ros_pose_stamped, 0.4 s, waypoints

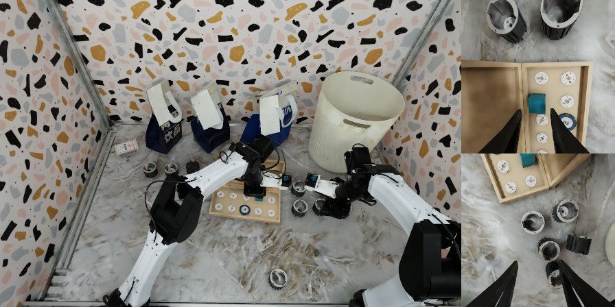R 314 -259 96, 20 27 -94, 91 -42 7, 64. L 383 -62 58, 10 -32 -94, -98 11 -15, 43. Camera -109 53 868, 63 -1 -78, 0 -100 2
right_pose: {position: {x: 0.3145, y: -0.2595, z: 0.0958}, orientation: {x: -0.826, y: -0.537, z: -0.159, w: 0.058}}
right_gripper: {position: 0.0645}
left_pose: {position: {x: 0.3831, y: -0.0617, z: 0.0581}, orientation: {x: 0.648, y: -0.742, z: 0.157, w: 0.067}}
left_gripper: {position: 0.0428}

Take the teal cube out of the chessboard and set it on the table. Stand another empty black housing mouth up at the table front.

right_pose: {position: {x: 0.3373, y: -0.2730, z: 0.0885}, orientation: {x: -0.824, y: -0.534, z: -0.176, w: 0.064}}
right_gripper: {position: 0.0646}
left_gripper: {position: 0.0419}
